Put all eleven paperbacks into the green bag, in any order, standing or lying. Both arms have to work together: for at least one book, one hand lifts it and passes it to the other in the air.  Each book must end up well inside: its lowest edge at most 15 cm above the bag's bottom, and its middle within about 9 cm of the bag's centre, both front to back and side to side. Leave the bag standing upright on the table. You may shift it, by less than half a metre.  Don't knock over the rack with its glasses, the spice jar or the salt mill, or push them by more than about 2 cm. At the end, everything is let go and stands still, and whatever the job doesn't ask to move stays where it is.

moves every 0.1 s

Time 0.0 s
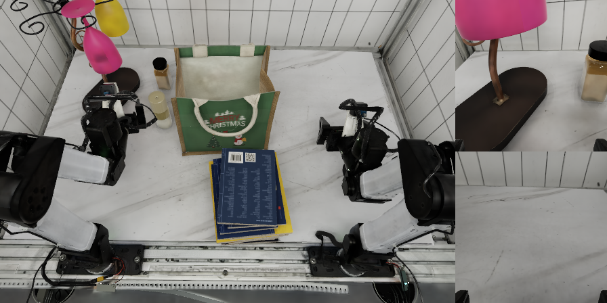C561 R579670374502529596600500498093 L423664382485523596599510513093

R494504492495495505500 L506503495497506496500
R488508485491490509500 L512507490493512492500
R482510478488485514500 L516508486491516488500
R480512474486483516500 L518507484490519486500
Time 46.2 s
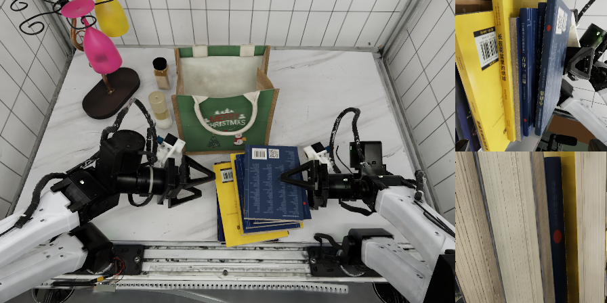C561 R531663318403525508524596489080 L487651312591540508540408504084

R496480502505497506500
R496478501507497507500
R496479501507496507500
R496481501508496506500
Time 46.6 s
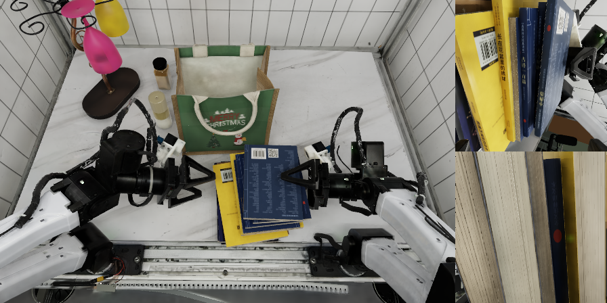C561 R531662319403524509523597488080 L487651312591540508540408504084

R496482501507495506484
R496482501507495506484
R496482501507495506490
R496482501508495506500
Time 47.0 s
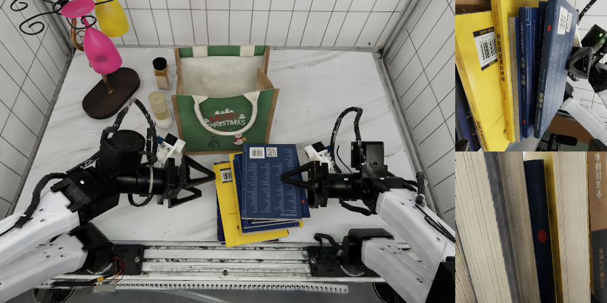C561 R531662319403524509523597488066 L487651312591540508540408504084

R496482501507496506500
R497483501507496506500
R498486501505497504467
R499490500503498503467
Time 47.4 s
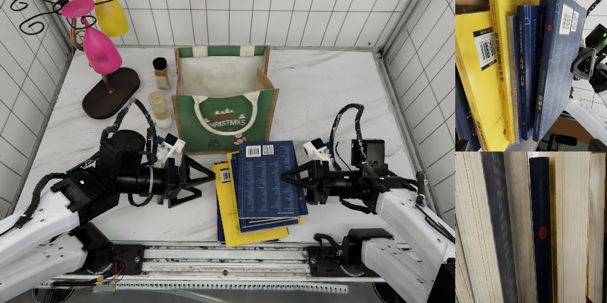C561 R530659319402520507519598494055 L487651312591540508540408504084

R499494501502499501478
R500495500502499501478
R500495500501499501478
R499487498502498505490 L494496497499501498500
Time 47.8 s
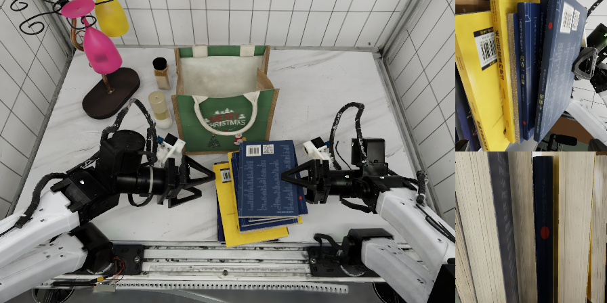C561 R530658319402520507520598494054 L487651312591540508540408504084

R499480496502497508490 L487492493498502497500
R499474494503496510490 L482487492499502496500
R499470491504494512490 L481486491499502495500
R499472490501493511490 L482486491499503495500
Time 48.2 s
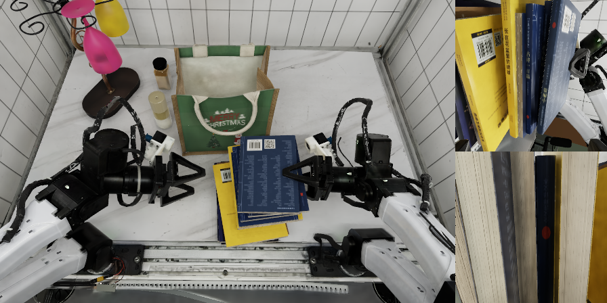C561 R530654320402517508517599496054 L483647313593535511535406503084

R499475489498493510490 L482485492499503495500
R496469488497498505490 L482484493500503495500
R492459488499503499490 L483481493501503495500
R491448491505507498490 L486479494502503495500
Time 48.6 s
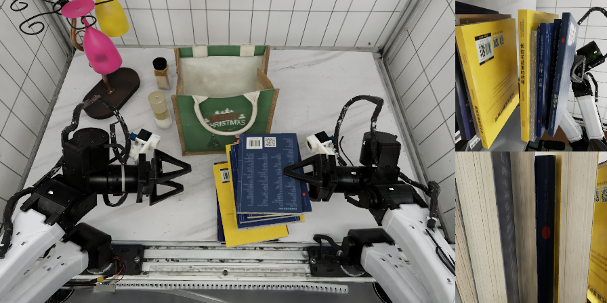C561 R528644316401514507513599497054 L476644313594530515530405504084

R491448499506512497490 L489477495503503494500
R494458510504518497490 L490479495502503495500
R497463518502522500490 L491480496502502495500
R499460524505525504490 L491479497502502495500
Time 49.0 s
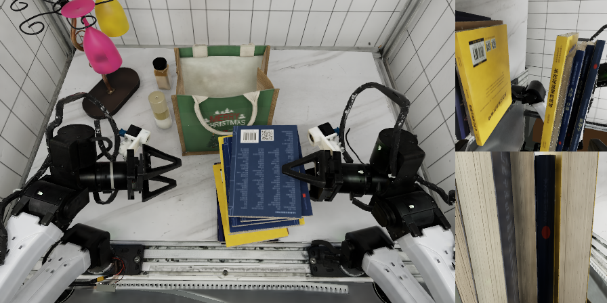C561 R524631311401514510514599500054 L472640314595526517526403504084

R501457527508526506490 L492480497503502495500
R503447528512527510490 L491480499503501495500
R505435528516528514490 L491480500503500495500
R507432528518528515490 L492480500503501496500
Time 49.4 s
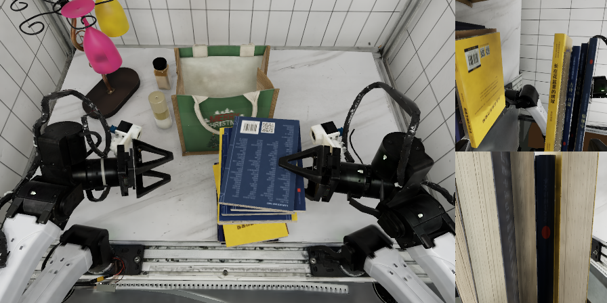C561 R522625312403514520513599494054 L469636316595522521522403504084

R509424528520529519490 L491479501503500495500
R511433528519526517490 L494482498503501496500
R513425528520528520490 L493483501502500496500
R514432525520525519490 L496486498502502497500
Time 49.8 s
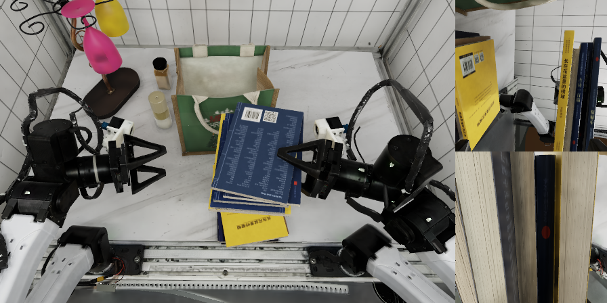C561 R520620314405511529509599494054 L467633318595519524519402503084

R515432523520524519490 L497486499502502497500
R516424523520525522490 L494484501502501496500
R517426522520524521490 L495486501501501497500
R518427520520522521490 L497487500502501498500
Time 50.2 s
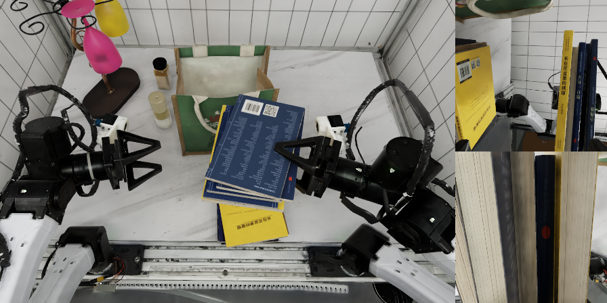C561 R519617315407510535509599494054 L465632320595517527517402502084

R521431520520520521490 L501489496501503498500
R521421521520523525490 L496486499501501497500
R520421518520521524490 L496486500501501497500
R519422516521520524490 L497487500501501497500
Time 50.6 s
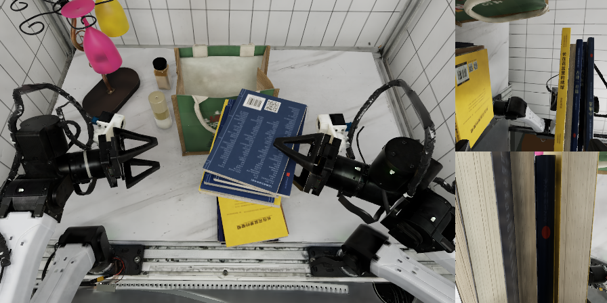C561 R519616316409509540508600494054 L464630320595516528516401502084

R522424515521518524490 L500490497501503498500
R523426515521518523490 L501491496501503498500
R523428515520517523490 L500492497501503499500
R522428514520516522490 L500492497
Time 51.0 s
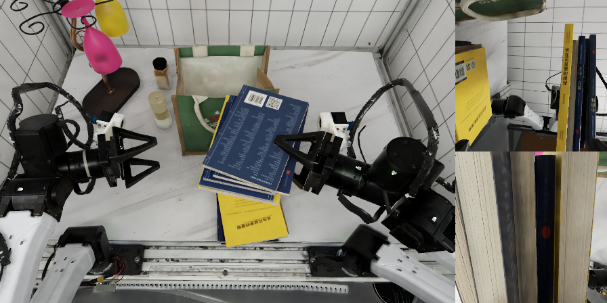C561 R519614317410507542506600495054 L464629320595515527515401502084

R521430512520515522490 L500493498
R519425513518518524490 L496491502501499498500
R516425515516521526490 L490489506501496496500
R512430518511523526490 L486485511501495496500
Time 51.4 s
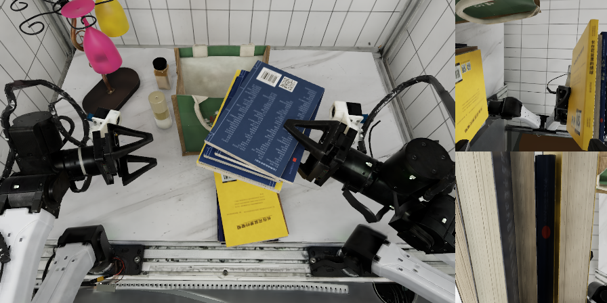C561 R521605319413497550498600502054 L463627321595513528514401501084

R509436520507523526490 L485482512502495495500
R509445527503526525490 L486479512502496495500
R511452531500529524490 L487481511502495495500
R509458533498531522490 L487479511502495495500
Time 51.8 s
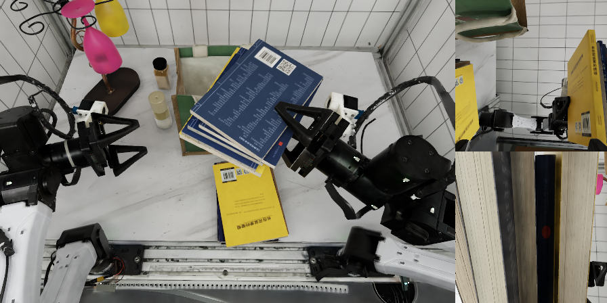C561 R516597322421490560491599504054 L458622325593509535509400501084

R507462533497531521490 L486478512502495495500
R501471532496531517490 L487479513502495496500
R497479532495530513490 L488481515501495496500
R493487530495530509490 L491483517499495496500
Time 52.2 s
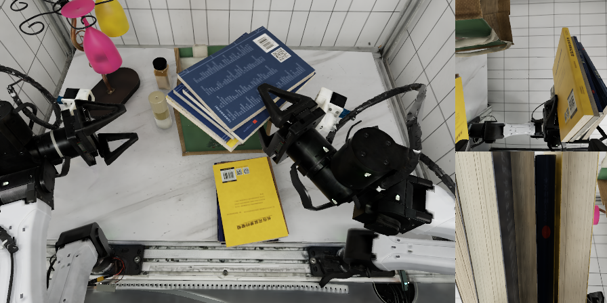C561 R509596331439494579491600500054 L453615329591503541504400498084

R491492529496529507490 L493484519498495496500
R489495527497529505490 L496484521498495497500
R489496526497528504490 L498482524498494498500
R490495525498529503490 L501476525499494499500
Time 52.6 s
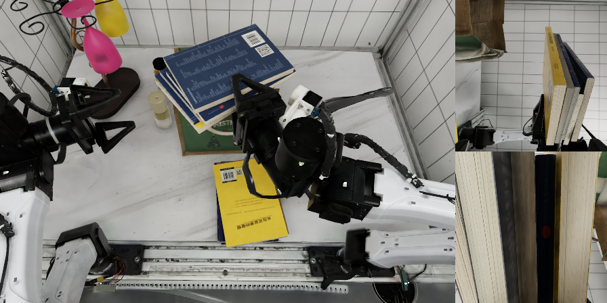C561 R501599339457502590498600497054 L453610335591502542502400501084

R491494524499529503490 L503473525500495500500
R500494517500523504490 L502481519500495500500
R502495515500522504490 L501485519498495499506
R503497513500521503490 L502488518497495499506
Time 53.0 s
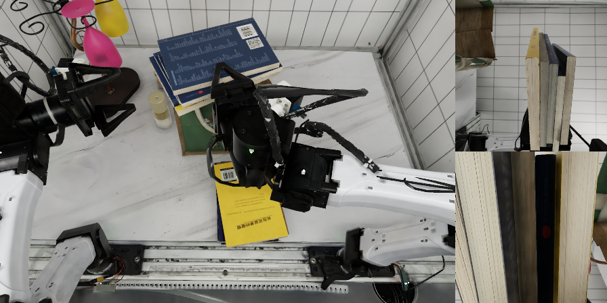C561 R495598344473503596499600497054 L454604339590502543502400500088

R500498514500522501490 L503485518498496499500
R502503510500517500490 L502489514499496499500
R504507508499516499490 L501492512499496499500
R505507507499515499490 L501493511498496499500
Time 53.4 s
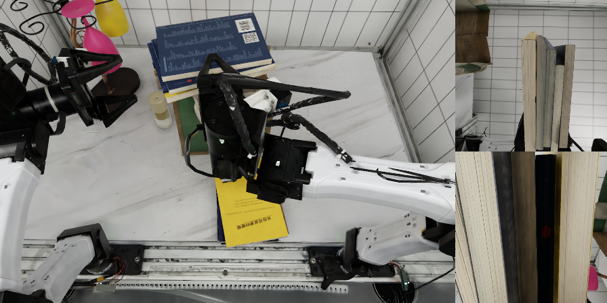C561 R492597347482503598499600497054 L455601343590502543501400501090

R504505508500515499490 L502489509500497500500
R504507507499514497490 L502488509
R504510507499514496490 L502491509
R504510507499514495490 L502493510
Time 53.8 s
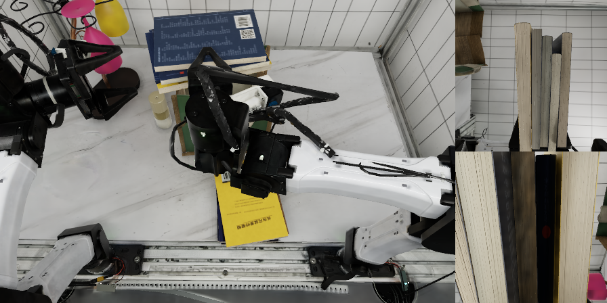C561 R490595349490502599496600497054 L455597344591502542502400501090

R504511506499513495490 L502493510500497500500
R506512504499511494490 L501495508
R508513503499510494490 L500497506
R510512502499509494490 L500498505
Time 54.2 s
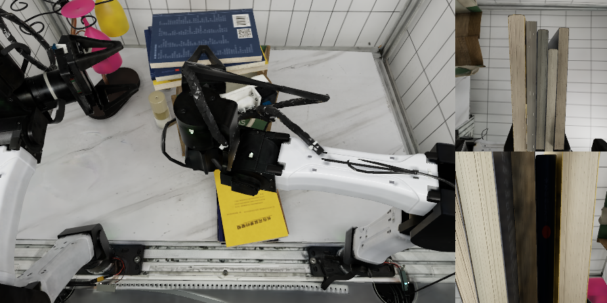C561 R489595350494502600496600497054 L456596345591502542502400501090

R510512502499508495490 L500498505
R509511501499508495490 L500498505
R509511501499508495490 L500498505
R508511501499507495490 L500499504
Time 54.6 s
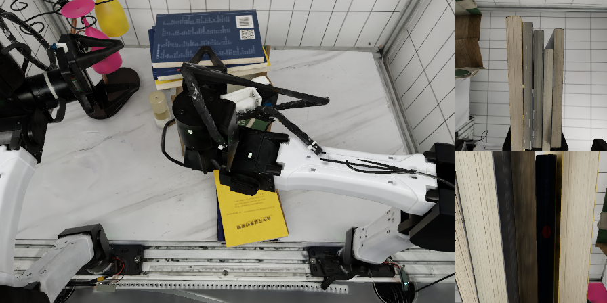C561 R490596350497502600497600498054 L456596346590502543502400501090

R506510501499505495490 L499499503
R504508501499503496490
R502507501499501497490
R501507501499500497490
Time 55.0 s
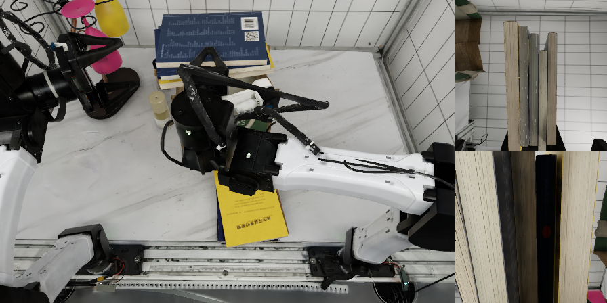C561 R491596350501502600498600498054 L456596347589502545502400501090

R500507501499500497490
R499507501
R499505500
R499503500
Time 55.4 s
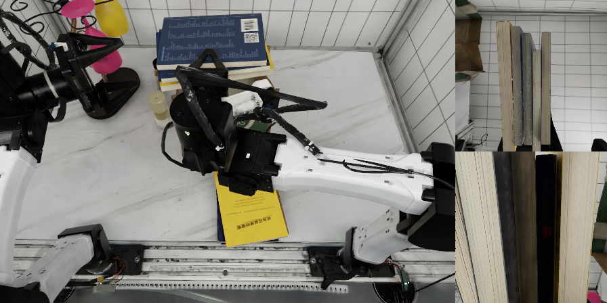C561 R492597351501503600500600497054 L456596347589502545502400501090

R499502500
hold
hold
hold
L504502508500498500500
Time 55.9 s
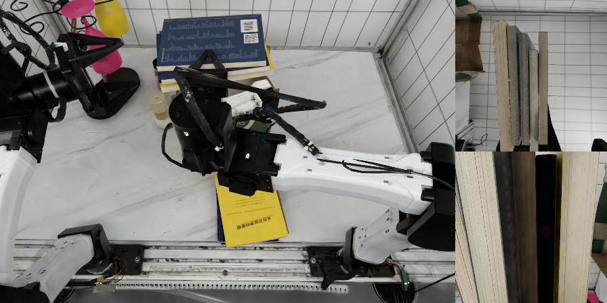C561 R491598351501503600501600497054 L456596347589502545502400501090

L508504517500495501500
L513504523500494502500
L514502526501493502500
L520499527502493501500
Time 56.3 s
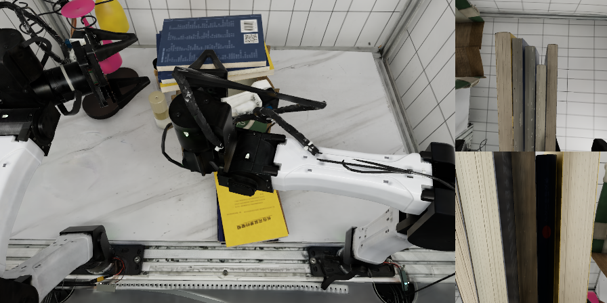C561 R491598351501503600501600497054 L461597351589504546502400503090

L526499527503494501500
L532498526503495500500
L533496526504496500500
L529495521504497500500
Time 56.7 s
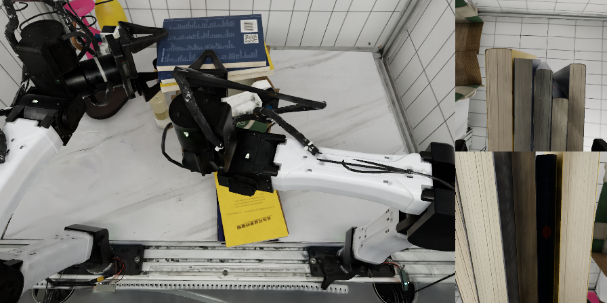C561 R491598351501503600501600497054 L472600357589506545504400505090

L525495517503498499500
L514495510503498499500
L506494505503499499500
L500493503503499499500
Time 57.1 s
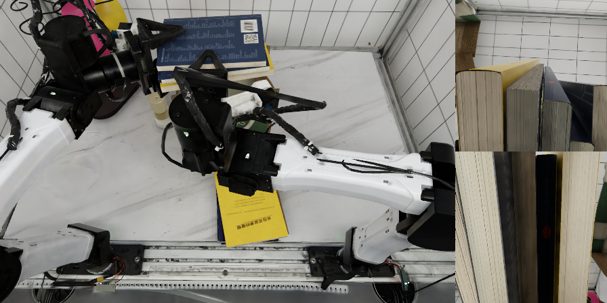C561 R491598351501503600501600497054 L479600360589507544505400505090

L499493502503499499500
L499494502503499499476
L500495502503499499476
L500495502503499499486
